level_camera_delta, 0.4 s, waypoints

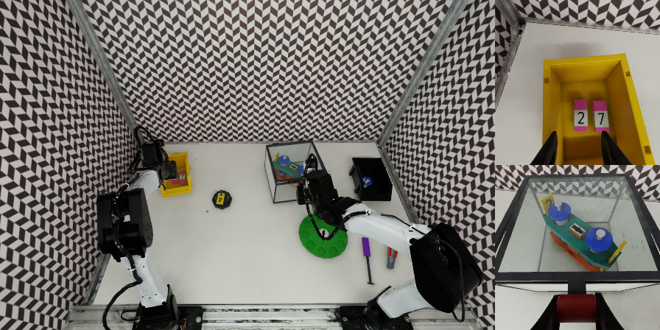R 194 736 508, -11 58 81, 99 -1 14, 30. L -324 777 617, -9 72 68, 99 0 13, 42. Camera 886, -1 77 63, 100 1 0

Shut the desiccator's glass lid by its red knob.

R500513498499500500494 L500500500500500500499
